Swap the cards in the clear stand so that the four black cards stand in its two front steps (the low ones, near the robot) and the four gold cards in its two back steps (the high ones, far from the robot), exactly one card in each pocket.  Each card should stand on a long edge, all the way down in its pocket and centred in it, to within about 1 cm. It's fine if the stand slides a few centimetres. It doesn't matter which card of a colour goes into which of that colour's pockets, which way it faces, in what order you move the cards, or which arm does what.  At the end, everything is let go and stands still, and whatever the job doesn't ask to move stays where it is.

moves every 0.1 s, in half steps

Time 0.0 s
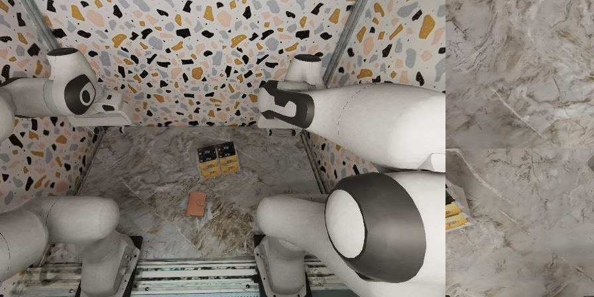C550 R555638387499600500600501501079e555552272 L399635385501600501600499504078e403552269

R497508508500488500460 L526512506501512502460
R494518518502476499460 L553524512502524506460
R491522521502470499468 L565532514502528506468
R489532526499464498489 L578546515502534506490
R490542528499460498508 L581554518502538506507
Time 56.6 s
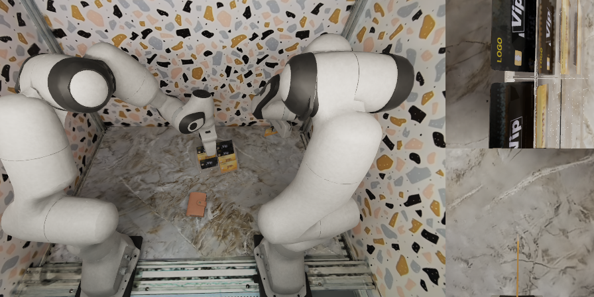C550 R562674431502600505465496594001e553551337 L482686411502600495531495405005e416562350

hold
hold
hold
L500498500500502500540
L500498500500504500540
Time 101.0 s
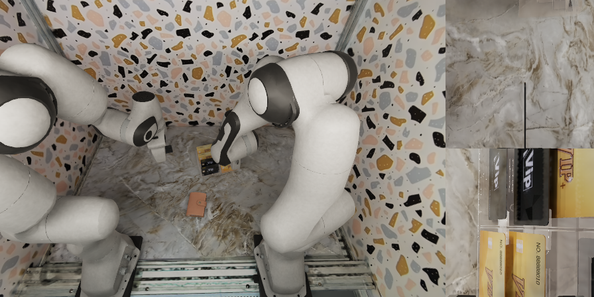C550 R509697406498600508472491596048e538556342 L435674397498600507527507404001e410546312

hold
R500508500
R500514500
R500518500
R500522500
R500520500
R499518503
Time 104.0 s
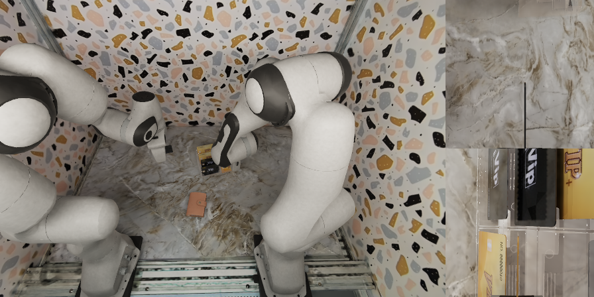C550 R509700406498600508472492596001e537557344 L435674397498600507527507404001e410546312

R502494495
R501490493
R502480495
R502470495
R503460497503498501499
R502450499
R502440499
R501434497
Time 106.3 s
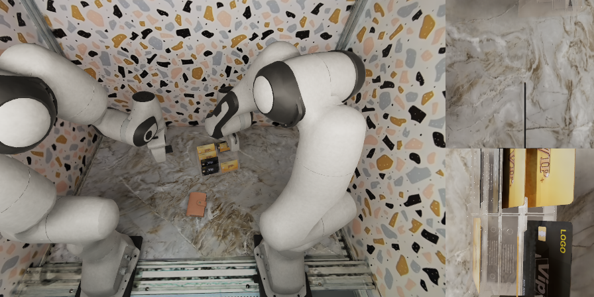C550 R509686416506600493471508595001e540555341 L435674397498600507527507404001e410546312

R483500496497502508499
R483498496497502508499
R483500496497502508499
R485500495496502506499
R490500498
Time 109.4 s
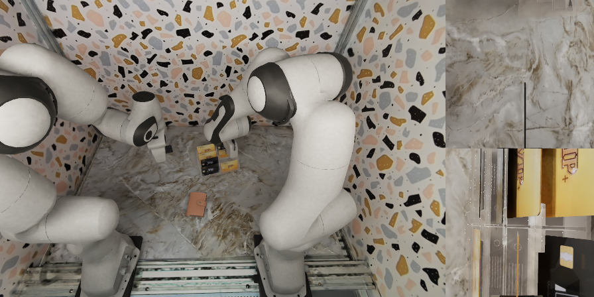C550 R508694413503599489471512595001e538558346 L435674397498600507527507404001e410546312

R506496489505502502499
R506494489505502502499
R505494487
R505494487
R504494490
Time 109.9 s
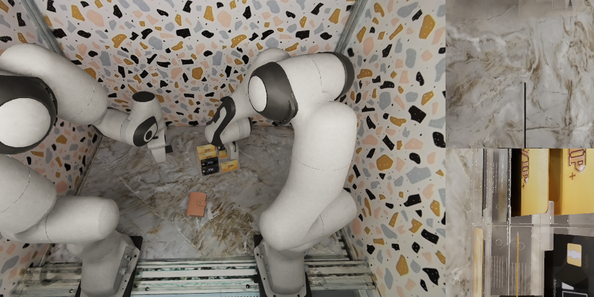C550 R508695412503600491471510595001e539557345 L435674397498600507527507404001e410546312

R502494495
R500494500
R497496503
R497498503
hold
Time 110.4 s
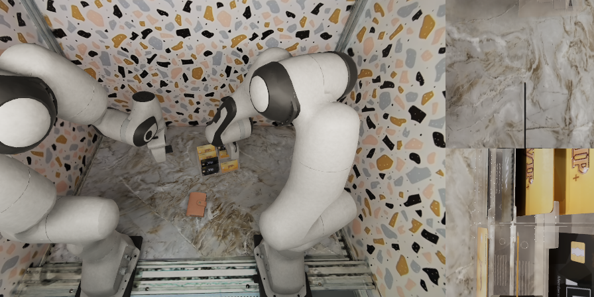C550 R509694411502600491472509596001e539557344 L435674397498600507527507404001e410546312

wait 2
R497502503499500498514
R498504505499500498508
R494504516499500498507
R491504525
R489500531499500498505
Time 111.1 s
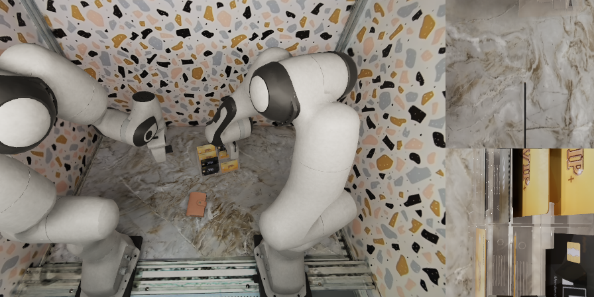C550 R508693412502600492472508596004e539557344 L435674397498600507527507404001e410546312

R491500534
R494498522
R498498512
R503490503
R504480498
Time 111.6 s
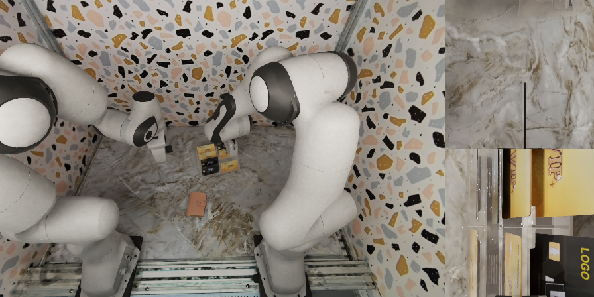C550 R508692414502600492473508596005e539556343 L435674397498600507527507404001e410546312

R507458491502498499500
R508440484507498501500
R514462457519498505500
R521492431529498507500
R526520417532500508500
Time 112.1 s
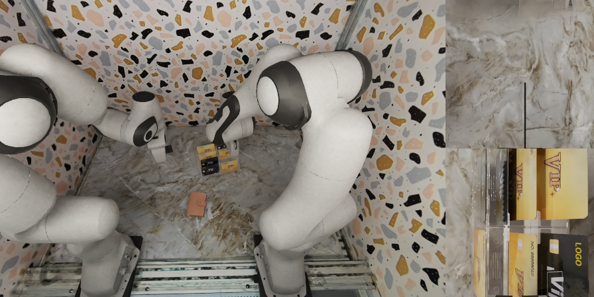C550 R508687411498600501473498596005e541553338 L435674397498600507527507404001e410546312

R526546417528498505500
R520554433522496501500
R512554451518496501500
R506542474511496500500
R502544488506496500500
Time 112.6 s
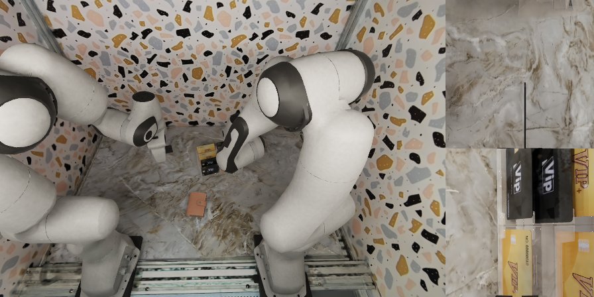C550 R512694399496599514475486596005e541553337 L435674397498600507527507404001e410546312

R498544501504494498500
R498544505502494499500
R498544505501494497500
R496542506501494497500
R495538509501494497500
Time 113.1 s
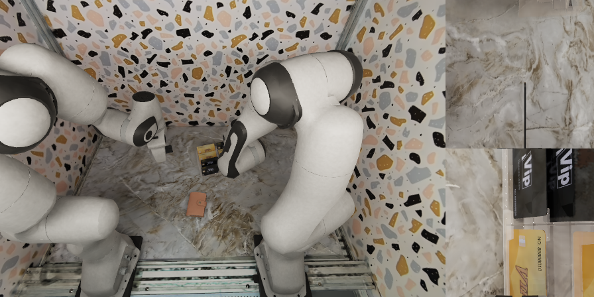C550 R512699398495599514475485596005e539555341 L435674397498600507527507404001e410546312

R494536511501494497500
R492536512501494497500
R493530514501494497500
R493526514501494497500
R493522514501494497500
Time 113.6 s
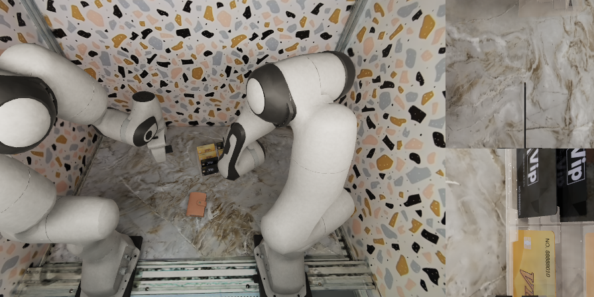C550 R513701398495599514475486596005e537557343 L435674397498600507527507404001e410546312

R493518514503494497500
R493516514503494497500
R494516511
R495514509
R498508505
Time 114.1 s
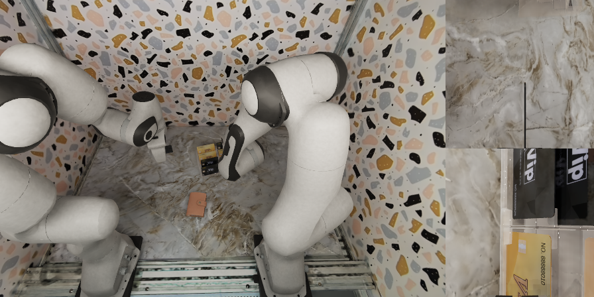C550 R512704400496599515472485595005e535558345 L435674397498600507527507404001e410546312

R499502503
hold
R502494499
R501494497
R501494497
R501494497
R501494497
R501494497
R501494497
R501494497
R501494497
R501494497
R501496497
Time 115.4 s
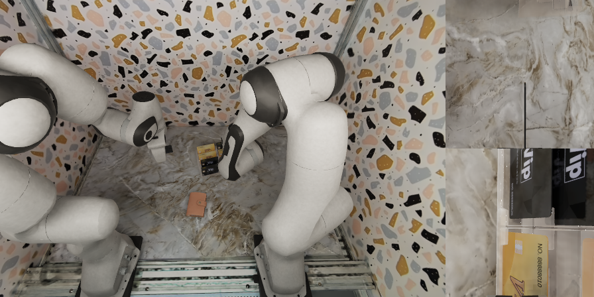C550 R511704400496599515472484595005e534559346 L435674397498600507527507404001e410546312

R502498495
R502500495
R504500494
R502500495
R501500497
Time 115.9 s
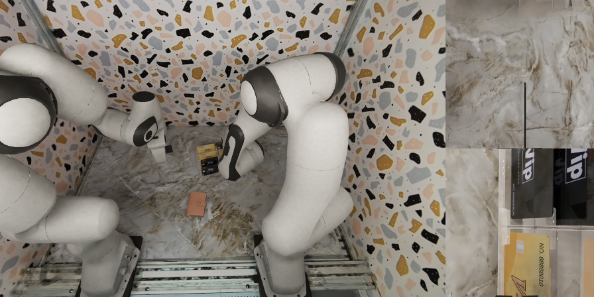C550 R512704400496599515472485595005e535559346 L435674397498600507527507404001e410546312

hold
hold
hold
R500502500500500500540
R500502500500500500540
R500502500500500500537
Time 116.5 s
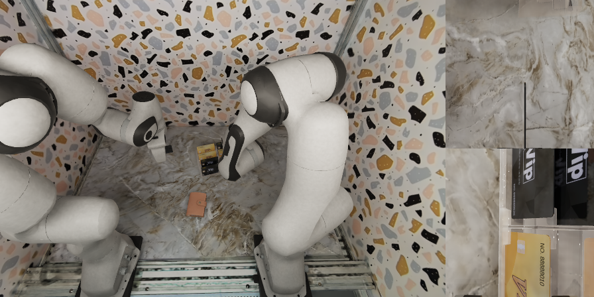C550 R512704400496599515472485595045e535559345 L435674397498600507527507404001e410546312

R500502500500500500516
R500502500500500500506
hold
R500506500
R501510497
R501514497
R500518500
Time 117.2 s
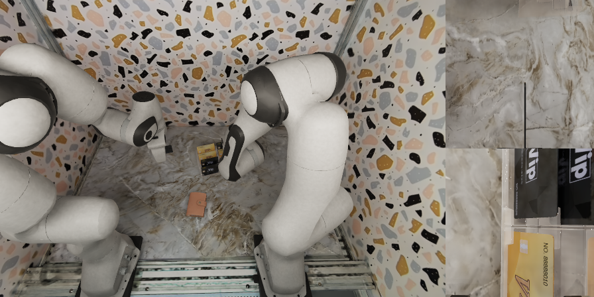C550 R512704399496599515472485595055e535559346 L435674397498600507527507404001e410546312

R498516501
R499516503
R497516503
R497516503
R497516503
R497516503
R497514503
R498512505
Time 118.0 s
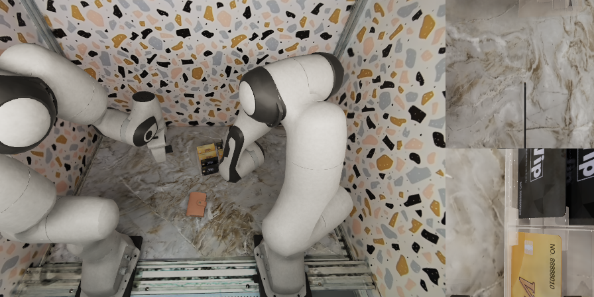C550 R512705399496599515472485595055e534559346 L435674397498600507527507404001e410546312

R498508505
R497502508
R498498510
R497496508
R498498505
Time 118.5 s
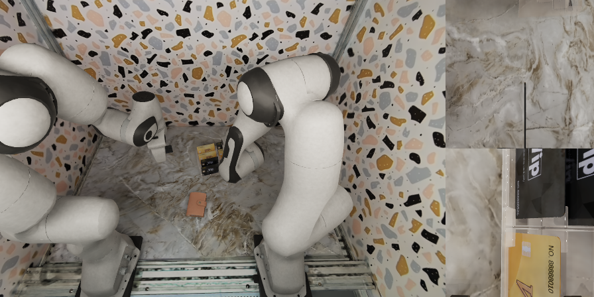C550 R512706399496599515472484595055e533560347 L435674397498600507527507404001e410546312

hold
hold
hold
R502500499498498501460
R502500499498498501460
R502500499498498501460
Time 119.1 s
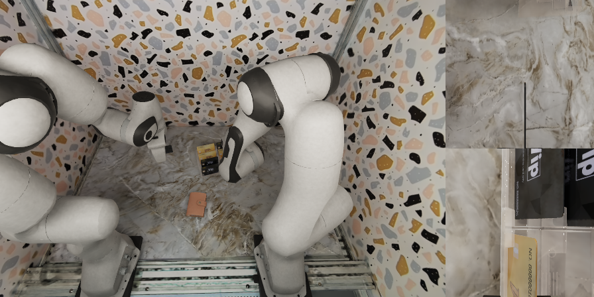C550 R512706400496599515471484595010e533560347 L435674397498600507527507404001e410546312

R502498499498500501481
hold
R501496497
R500492496
R501488493
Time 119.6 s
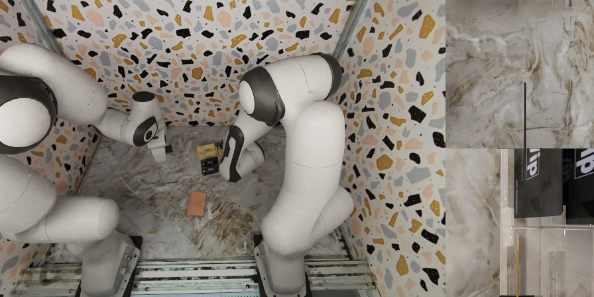C550 R512706400495599515472484595001e534560348 L435674397498600507527507404001e410546312

R502478495
R502468495
R503458497
R503448501
R503432501
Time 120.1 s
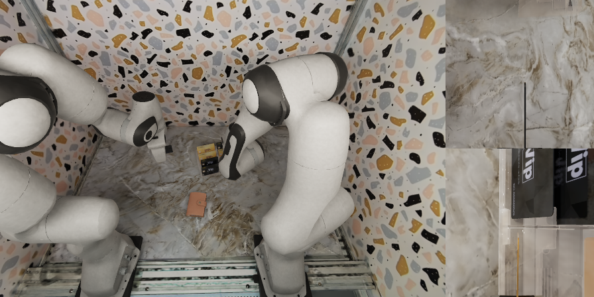C550 R512703400496599514472485595001e536558345 L435674397498600507527507404001e410546312

R504420498
R518414507 L530502505
R532412515 L560502507
R545416520500498500499 L587502511503500501499
R541436511 L578502510
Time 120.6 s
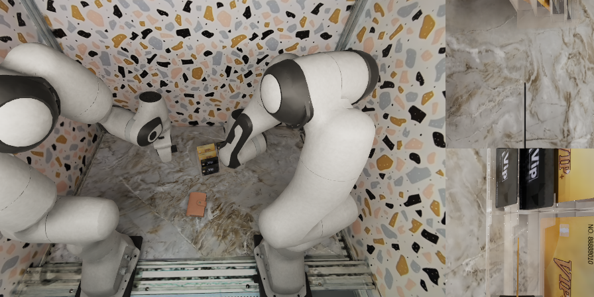C550 R515691405496599514472486595001e544552337 L442674397498600508528508404001e411546314

R546444517 L582504513
R551450524498498501499 L580504514
R560450533496498500499 L586504518502500499499
R551456528 L573504515
R553458532 L577504513
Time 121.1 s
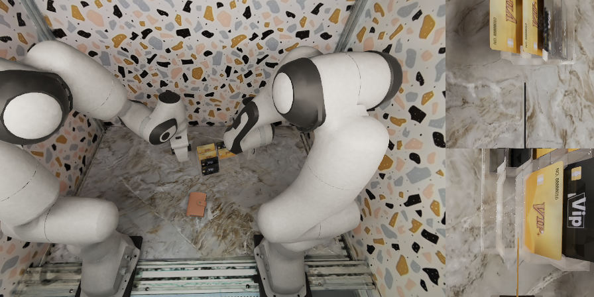C550 R525684412498599512471488595001e548550332 L457674399498599510528510405001e413548320

R555460533 L580504514
R564462538497500503499 L589502515501500502499
R554466531 L573502513
R562472533496502502499 L577502513
R564476534 L580502514
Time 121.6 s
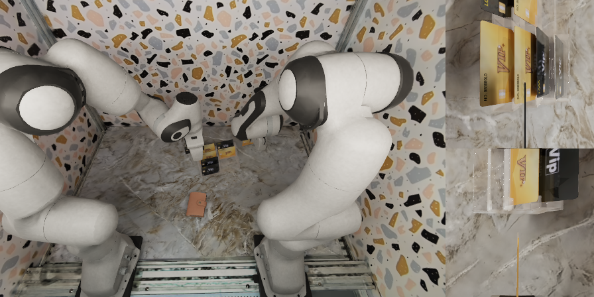C550 R537679419499599511471489595001e551550332 L471675401499599512528511405001e415550327

R570478538 L589500515500500504499
R556484531 L575500512
R560488533497500503499 L579500512
R561494537 L582500513
R569496545494502502499 L588500517502500504499
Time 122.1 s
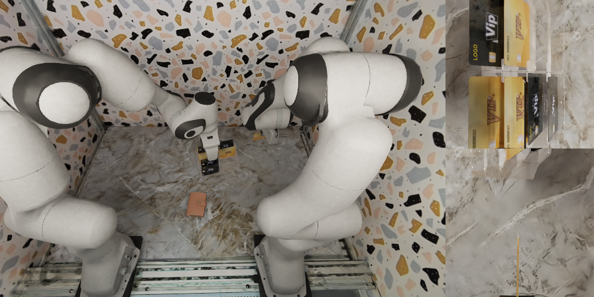C550 R550675426501600510472491595001e554550333 L485675403498599512528512405001e419553334

R556500539 L574500516
R557500543 L579502517
R559500547 L579502519
R567498550497500503499 L587502520
R555498542 L572500517502500504499
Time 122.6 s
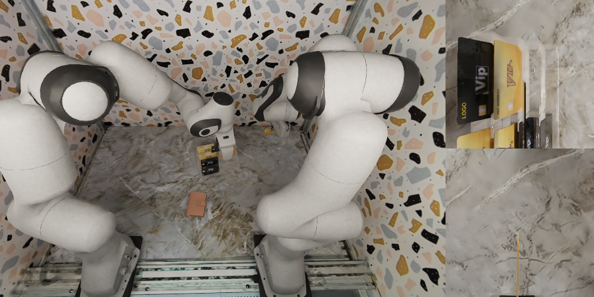C550 R564674433503600508473493596001e556552337 L500676404498599513529513405001e424558341

R531500528 L563522517
R507502517 L553538517
R492504506 L544548516
R487502501500498506499 L534538514
R487500501500498506499 L523534512
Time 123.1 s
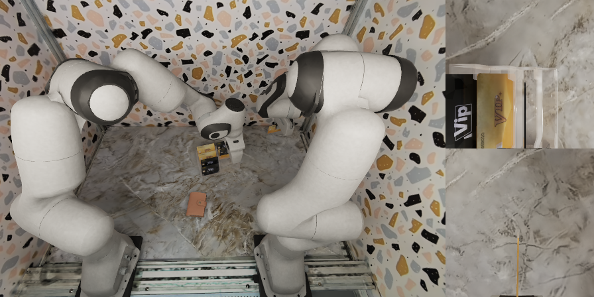C550 R568674436503600507473494596001e558553340 L508684405496599513529513405001e430565348

R487500501500498506499 L514526512
R487500501 L509520511
R489500500 L508514510
R496500500 L508512508
L509508507
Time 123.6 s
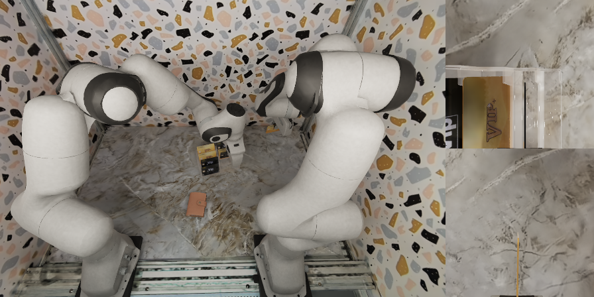C550 R566674436500600507472493596001e557553340 L508690406496599512529513405001e432568351

L509508507
L509508507
L509506507
L509500507
L509496507
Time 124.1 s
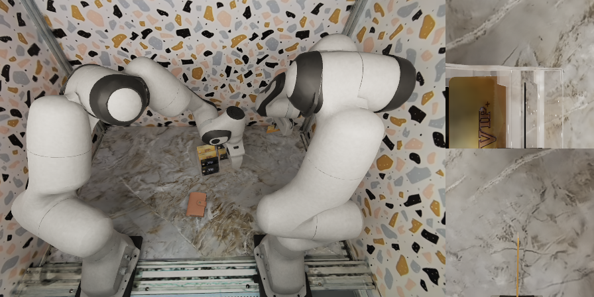C550 R566674436500600507473493596001e557553340 L508693406496599512529513405001e433570352

L510490509
L510488509
L509488507
L508488508
L507490506
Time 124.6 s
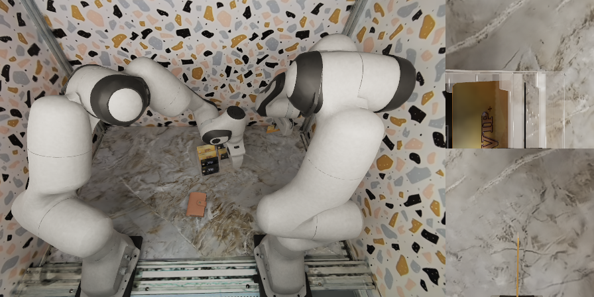C550 R566674436500600507473493596001e557553340 L509693407496599513528514405001e433570352

L503492503
L501494502
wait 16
L496498500
L494498500502504499499
L493498499
L493500499
